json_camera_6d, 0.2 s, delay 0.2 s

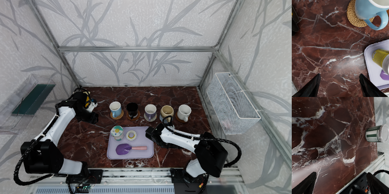R 184 289 795, 57 35 75, 82 -16 -55, 93. L -352 149 829, 6 44 90, 97 19 -16, 71. Camera 883, 0 -64 -77
{"right": {"position": [0.184, 0.289, 0.795], "rotation": [0.067, -0.923, 0.379, 0.821, -0.165, -0.547], "gripper": 0.093}, "left": {"position": [-0.352, 0.149, 0.829], "rotation": [0.245, -0.877, 0.412, 0.967, 0.194, -0.162], "gripper": 0.071}}

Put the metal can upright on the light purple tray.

{"right": {"position": [0.239, 0.277, 0.799], "rotation": [0.317, -0.946, 0.064, 0.693, 0.186, -0.697], "gripper": 0.093}, "left": {"position": [-0.352, 0.148, 0.829], "rotation": [0.245, -0.878, 0.411, 0.968, 0.194, -0.162], "gripper": 0.070}}
